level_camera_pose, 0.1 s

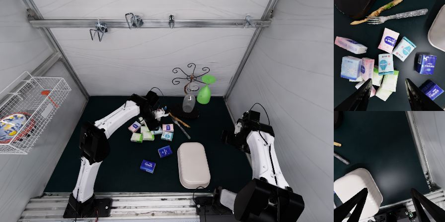R 336 633 305, 6 97 24, 93 4 -38, 89. L -71 672 455, 25 96 13, 42 2 -91, 67. Camera 793, 0 77 64, 100 0 0
R584658326506597524593504462089 L482668364525596513542502409067

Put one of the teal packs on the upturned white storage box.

R586657326511596526592500461089 L482672365522596515543504410068
